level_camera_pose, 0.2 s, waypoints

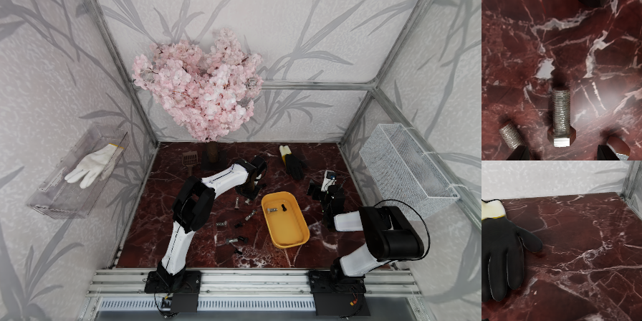R 386 778 502, 16 34 93, 99 -2 -17, 92. L 43 815 457, 8 99 12, 87 -1 -50, 43. Camera 880, 1 77 63, 100 -1 0
R597694375516534593599498483092 L511704364508599512587499450043

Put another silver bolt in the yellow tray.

L511709365508599512587499450044
